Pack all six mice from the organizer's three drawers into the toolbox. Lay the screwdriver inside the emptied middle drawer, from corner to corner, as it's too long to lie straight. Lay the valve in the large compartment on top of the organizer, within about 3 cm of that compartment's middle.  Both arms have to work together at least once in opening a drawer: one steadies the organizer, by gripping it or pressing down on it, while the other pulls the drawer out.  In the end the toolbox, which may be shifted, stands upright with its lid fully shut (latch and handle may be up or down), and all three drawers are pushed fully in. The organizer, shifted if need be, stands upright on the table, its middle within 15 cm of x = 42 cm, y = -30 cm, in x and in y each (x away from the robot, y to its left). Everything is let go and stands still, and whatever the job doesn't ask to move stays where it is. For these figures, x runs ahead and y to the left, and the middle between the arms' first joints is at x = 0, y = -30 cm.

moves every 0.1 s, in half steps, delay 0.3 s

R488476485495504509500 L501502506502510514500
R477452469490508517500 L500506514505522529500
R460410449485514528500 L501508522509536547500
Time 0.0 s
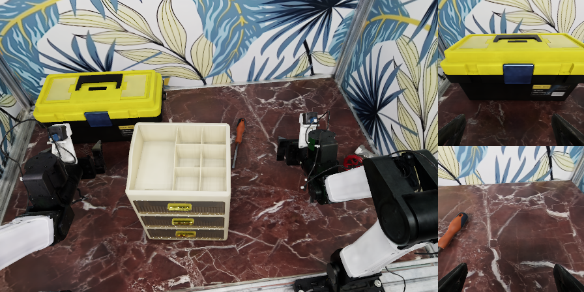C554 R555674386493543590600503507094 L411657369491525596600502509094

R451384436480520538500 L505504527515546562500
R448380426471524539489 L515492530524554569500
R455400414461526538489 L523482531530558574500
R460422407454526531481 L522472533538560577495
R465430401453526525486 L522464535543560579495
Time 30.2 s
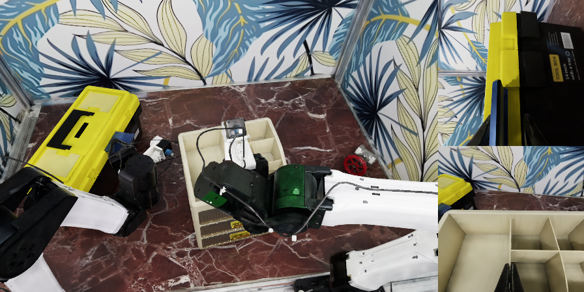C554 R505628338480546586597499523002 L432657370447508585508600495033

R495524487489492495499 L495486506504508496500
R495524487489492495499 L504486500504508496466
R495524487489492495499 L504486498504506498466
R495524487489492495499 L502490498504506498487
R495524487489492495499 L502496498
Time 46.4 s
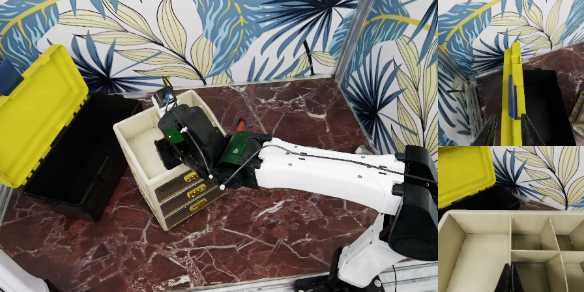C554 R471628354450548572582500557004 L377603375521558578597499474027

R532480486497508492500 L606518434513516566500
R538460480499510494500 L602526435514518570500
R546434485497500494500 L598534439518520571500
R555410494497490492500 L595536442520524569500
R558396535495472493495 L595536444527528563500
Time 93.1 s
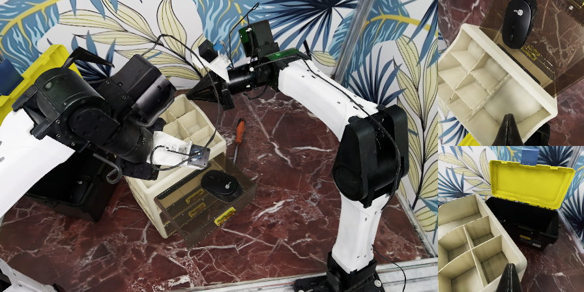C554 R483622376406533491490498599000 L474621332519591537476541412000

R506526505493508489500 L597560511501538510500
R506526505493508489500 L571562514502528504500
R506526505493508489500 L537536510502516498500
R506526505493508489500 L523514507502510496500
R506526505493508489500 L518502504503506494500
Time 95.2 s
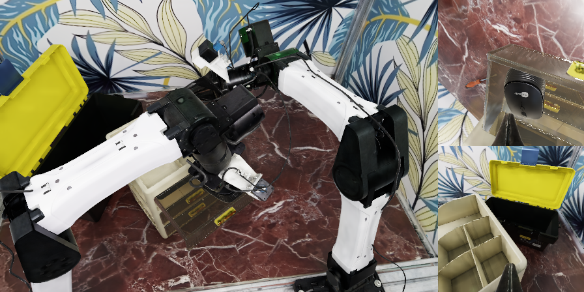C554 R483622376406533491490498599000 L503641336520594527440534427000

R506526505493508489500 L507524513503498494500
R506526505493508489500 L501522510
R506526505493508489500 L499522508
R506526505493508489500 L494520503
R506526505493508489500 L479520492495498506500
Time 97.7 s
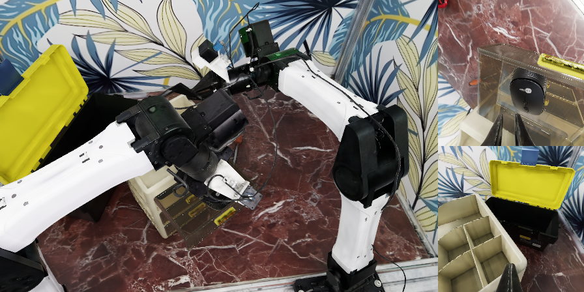C554 R483622376406533491490498599000 L499634330526592530442540429026

R506526505493508489500 L482510484486494515513
R506526505493508489500 L476504483491494511500
R506526505493508489500 L481498490493496505500
R506526505493508489500 L489494495496496504500
R506526505493508489500 L492494497
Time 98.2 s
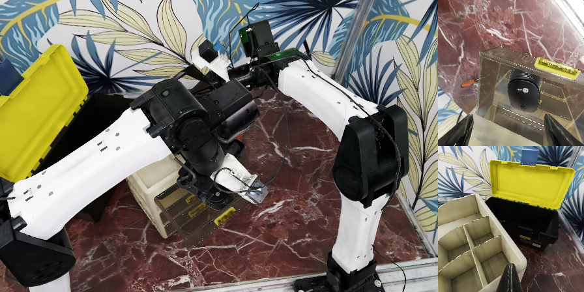C554 R483622376406533491490498599000 L499633329519596522441530425077

R506526505493508489500 L494496499
R506526505493508489500 L494502499
R506526505493508489500 L496504500
R506526505493508489500
R506526505493508489500
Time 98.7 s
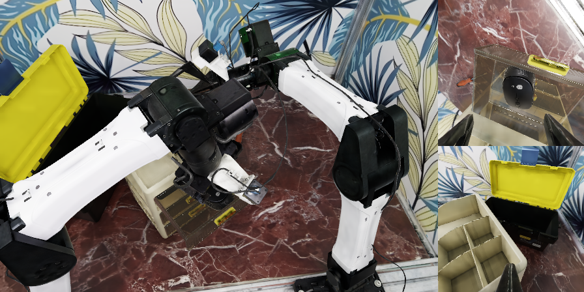C554 R483622376406533491490498599000 L498632328518596521442528424077

R506526505493508489500
R506526505493508489500
R506526505493508489500
R506526505493508489500
R506526505493508489500 L500516504502502502500
R506526505493508489500 L499532506501506506500
R506526505493508489500 L497544508501508510500
R506526505493508489500 L500542514503512508500
R506526505493508489500 L502540516505512507500
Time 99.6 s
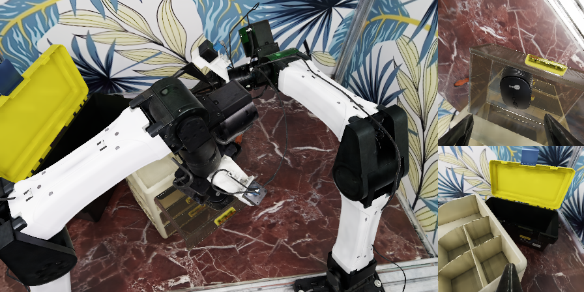C554 R483622376406533491490498599000 L497634327516597519442525423077

R506526505493508489500 L502544518505512509500
R506526505493508489500 L500542518503508508500
R506526505493508489500 L502538520503506508500
R506526505493508489500 L500538518503504506500
R506526505493508489500 L498536514503504506500
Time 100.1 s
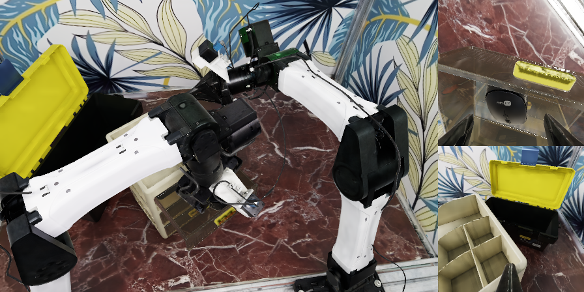C554 R483622376406533491490498599000 L497644327510598516436519425077

R506526505493508489500 L497532512501504506495
R506526505493508489500 L497526512499502506495
R506526505493508489500 L497524510497502510492
R506526505493508489500 L493526505495502511495
R506526505493508489500 L494516503497504508500
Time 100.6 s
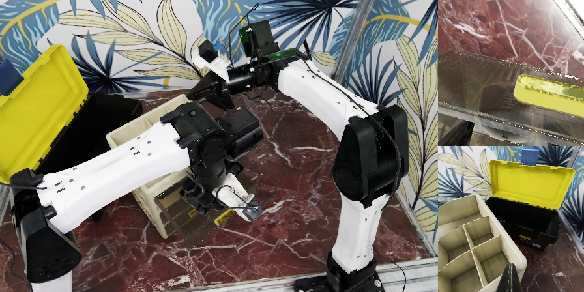C554 R483622376406533491490498599000 L497650329508599514435516426074

R506526505493508489500 L494502501
R506526505493508489500 L492502501
R506526505493508489500 L494502501
R506526505493508489500 L494502501500502504460
R506526505493508489500 L492502501500502504460
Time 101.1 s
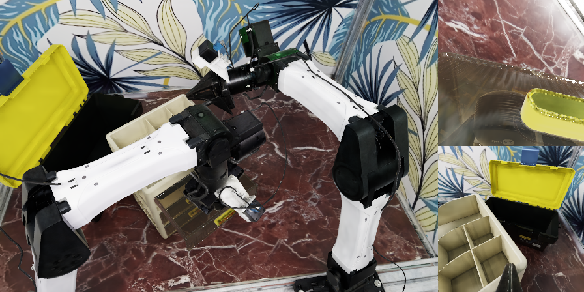C554 R483622376406533491490498599000 L497654329504599512435512425068

R506526505493508489500 L494502501500502504460
R506526505493508489500 L494500501500502504460
R506526505493508489500 L494500501500500504460
R506526505493508489500 L494500501
R506526505493508489500 L494502501
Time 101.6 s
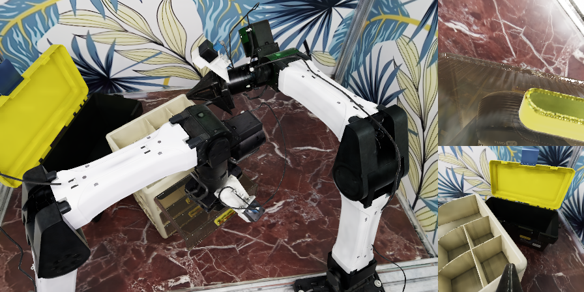C554 R483622376406533491490498599000 L497654329504599512434512426059

R506526505493508489500 L496502502
R506526505493508489500 L496502502
R506526505493508489500
R506526505493508489500
R506526505493508489500
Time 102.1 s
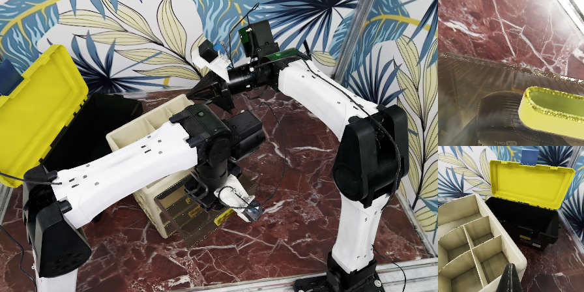C554 R483622376406533491490498599000 L497654329504599512434511426059

R506526505493508489500
R506526505493508489500
R506526505493508489500
R506526505493508489500
R506526505493508489500
R506526505493508489500
R506526505493508489500 L499490494500500500490
R506526505493508489500 L499480488500502498490
R506526505493508489500 L500464482503502494490
R506526505493508489500 L508452479506502487490
R506526505493508489500 L514430481511502475490
R506526505493508489500 L520408480516502462490
R506526505493508489500 L523380478522504444490
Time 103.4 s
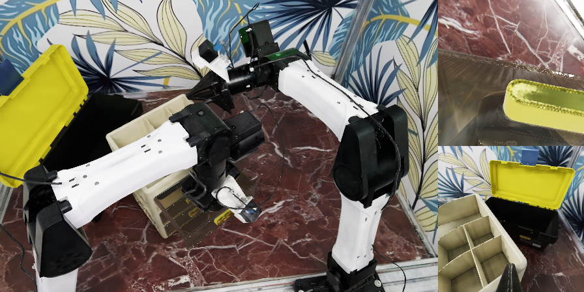C554 R483622376406533491490498599000 L494653328500599510434507426059

R506526505493508489500 L527366479528504429490
R506526505493508489500 L528366483528504435490
R506526505493508489500 L531370491528504447490
R506526505493508489500 L510362521533492461490
R506526505493508489500 L484356536534482470490
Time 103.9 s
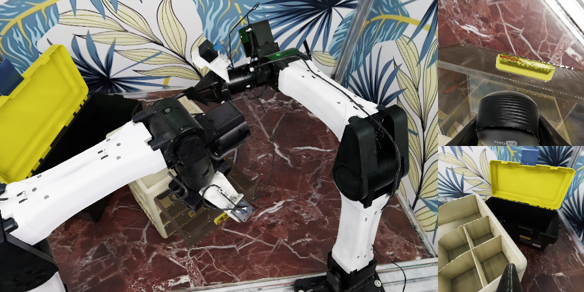C554 R483622376406533491490498599000 L493641325516597518435524428059

R506526505493508489500 L439362559533462474490
R506526505493508489500 L405382576529446477490
R506526505493508489500 L379410593523432478490
R506526505493508489500 L374420596523426476490
R506526505493508489500 L376434597521422474490
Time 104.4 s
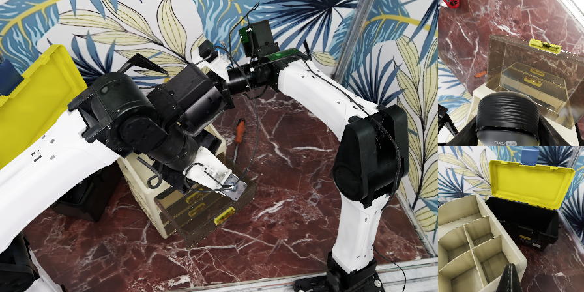C554 R483622376406533491490498599000 L489620330527590534446543427059

R506526505493508489500 L380440597521420472490
R506526505493508489500 L384454599519420472490
R506526505493508489500 L388464602517418472490
R506526505493508489500 L396488603513418473490
R506526505493508489500 L403510606511420475490
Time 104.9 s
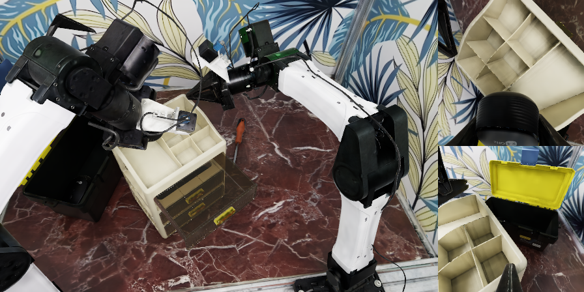C554 R483622376406533491490498599000 L460615349508588547490548413059

R506526505493508489500 L406532600509420473490
R506526505493508489500 L408538602513418471490
R506526505493508489500 L414552601517418472490
R506526505493508489500 L418566601519420474490
R506526505493508489500 L424580600519422474490
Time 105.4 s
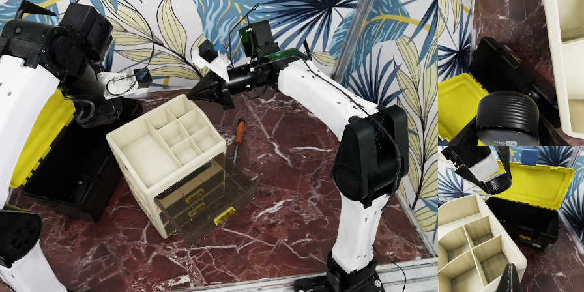C554 R483622376406533491490498599000 L434622365489590542540542419059

R506526505493508489500 L426584602523422476490
R506526505493508489500 L435588597525424479490
R506526505493508489500 L443594590525426479490
R506526505493508489500 L465594575520442484490
R506526505493508489500 L483594560517458488490
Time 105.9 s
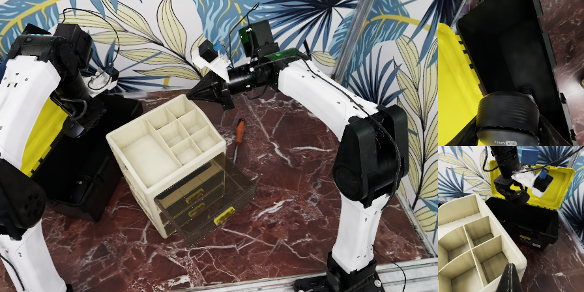C554 R483622376406533491490498599000 L415644377479594527579532449059

R506526505493508489500 L501594548513474491490
R506526505493508489500 L507594545511484493490
R506526505493508489500 L509586545513490495490
R506526505493508489500 L509578543513494495490
R506526505493508489500 L509564541517496496490
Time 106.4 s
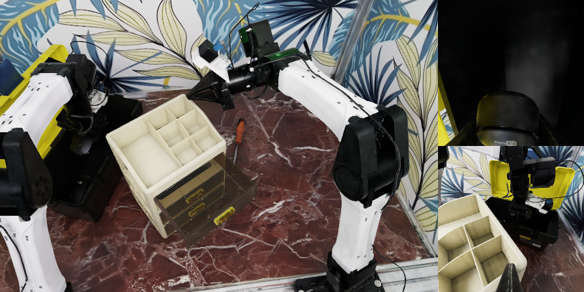C554 R483622376406533491490498599000 L408669381478596514593526473059

R506526505493508489500 L509552543519496496490
R506526505493508489500 L509544543519496496490
R506526505493508489500 L509540543519496496490
R506526505493508489500 L508522539519498496490
R506526505493508489500 L508504535519498496490
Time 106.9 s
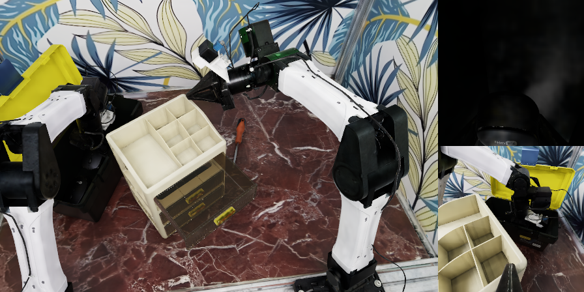C554 R483622376406533491490498599000 L408687381478597508594524475059

R506526505493508489500 L508490535519498496514
R506526505493508489500 L508486533518498498514
R506526505493508489500 L508486533516498498513
R506526505493508489500 L509486531516498498500
R506526505493508489500 L507486529514498498500
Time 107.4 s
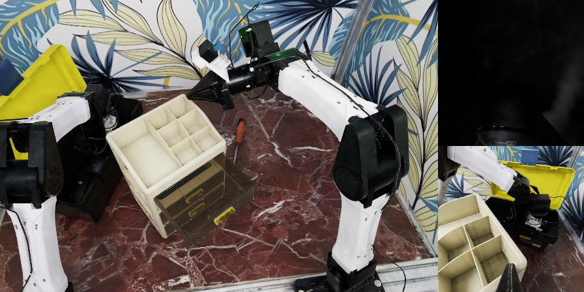C554 R483622376406533491490498599000 L408693382478597509594524475066

R506526505493508489500 L507488523512500497500
R506526505493508489500 L504488515508500497500
R506526505493508489500 L503490508
R506526505493508489500 L502490504
R506526505493508489500 L502490502
